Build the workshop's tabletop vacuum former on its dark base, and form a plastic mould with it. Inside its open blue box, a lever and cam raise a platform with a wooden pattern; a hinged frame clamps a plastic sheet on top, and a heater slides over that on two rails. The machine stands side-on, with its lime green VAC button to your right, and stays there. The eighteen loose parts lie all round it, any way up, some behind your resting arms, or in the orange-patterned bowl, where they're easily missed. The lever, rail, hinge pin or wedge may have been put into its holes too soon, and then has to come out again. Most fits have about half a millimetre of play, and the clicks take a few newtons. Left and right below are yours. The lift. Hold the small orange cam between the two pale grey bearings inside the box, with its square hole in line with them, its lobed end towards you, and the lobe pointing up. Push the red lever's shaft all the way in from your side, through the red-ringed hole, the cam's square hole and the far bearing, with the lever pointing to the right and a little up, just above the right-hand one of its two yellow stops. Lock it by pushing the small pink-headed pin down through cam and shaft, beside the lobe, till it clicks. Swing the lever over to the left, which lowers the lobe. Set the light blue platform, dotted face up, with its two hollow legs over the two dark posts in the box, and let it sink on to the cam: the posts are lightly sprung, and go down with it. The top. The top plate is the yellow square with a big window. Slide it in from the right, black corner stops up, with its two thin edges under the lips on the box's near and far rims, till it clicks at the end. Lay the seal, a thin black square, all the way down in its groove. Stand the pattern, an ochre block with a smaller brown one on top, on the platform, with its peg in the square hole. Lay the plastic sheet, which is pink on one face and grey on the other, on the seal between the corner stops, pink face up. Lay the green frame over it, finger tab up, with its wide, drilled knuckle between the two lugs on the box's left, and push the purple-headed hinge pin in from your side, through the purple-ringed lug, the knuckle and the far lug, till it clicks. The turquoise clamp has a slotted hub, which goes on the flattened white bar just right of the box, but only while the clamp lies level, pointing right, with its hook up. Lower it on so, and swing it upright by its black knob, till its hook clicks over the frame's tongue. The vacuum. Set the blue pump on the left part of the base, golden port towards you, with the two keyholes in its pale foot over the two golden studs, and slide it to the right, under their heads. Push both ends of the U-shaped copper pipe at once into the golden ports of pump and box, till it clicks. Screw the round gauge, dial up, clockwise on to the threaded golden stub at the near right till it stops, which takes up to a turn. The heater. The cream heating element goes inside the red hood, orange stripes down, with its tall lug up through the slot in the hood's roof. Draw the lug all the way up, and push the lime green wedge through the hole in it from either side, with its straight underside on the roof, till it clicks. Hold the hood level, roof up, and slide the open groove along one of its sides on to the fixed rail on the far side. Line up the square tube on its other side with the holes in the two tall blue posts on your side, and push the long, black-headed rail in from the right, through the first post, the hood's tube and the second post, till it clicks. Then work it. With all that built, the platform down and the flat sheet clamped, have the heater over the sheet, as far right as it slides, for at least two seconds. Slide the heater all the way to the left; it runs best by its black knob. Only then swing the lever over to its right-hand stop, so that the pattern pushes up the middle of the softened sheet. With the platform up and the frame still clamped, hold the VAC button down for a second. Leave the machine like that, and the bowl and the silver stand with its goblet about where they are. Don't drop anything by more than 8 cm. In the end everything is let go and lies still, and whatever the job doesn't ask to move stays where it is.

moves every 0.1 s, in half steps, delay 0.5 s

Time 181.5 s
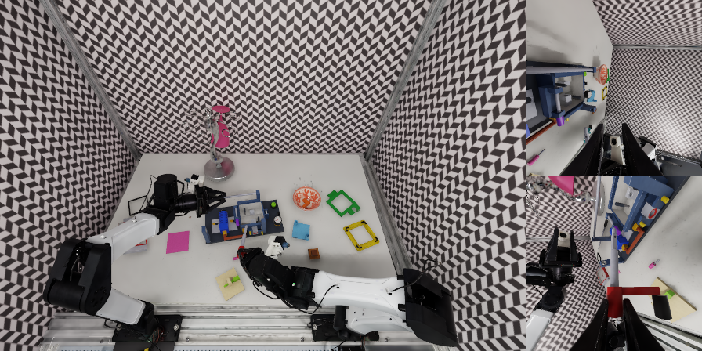C551 R483683325441555559542583463021 L467671368590527535525404510024

R534550493508490433490 L435518503515496560500
R540546495508490433490 L434516496513500561500
R542542495511490432490 L434516490511504561500
R542536495511488432490 L431512485508508562500
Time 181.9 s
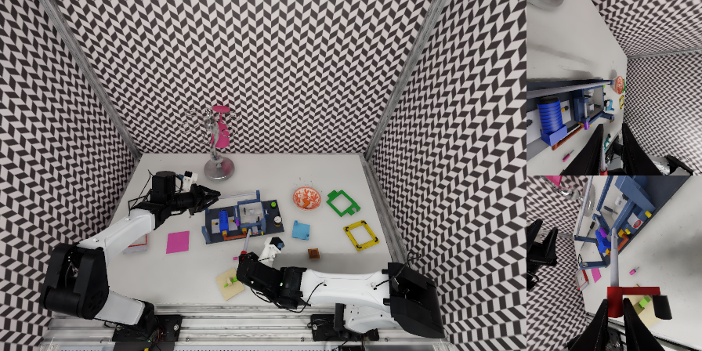C551 R484691324456567559563570468021 L460675371578544544547412506024

R542534495511486432490 L431510479505510561500
R544530496511486432490 L429506474503514560500
R546526497511486430490 L428504469501516559500
R546522497509484429490 L426502462499518559500
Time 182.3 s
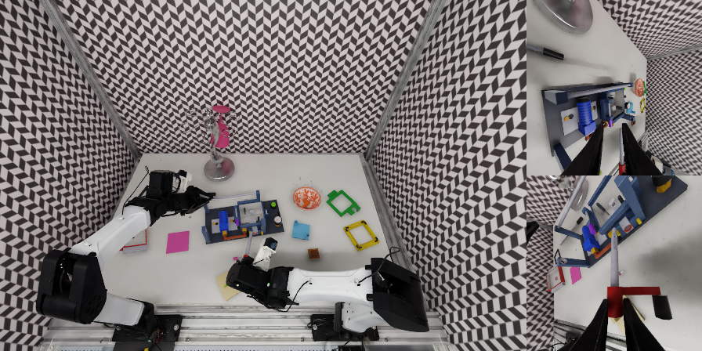C551 R486697323471575559581552474021 L452678370564561547568427503024

R547518497509484429490 L428500458496520560500
R549514498509484429490 L427496454495524558500
R552512497510482427490 L428494452491524556500
R552508497512482428490 L425490447489526556500
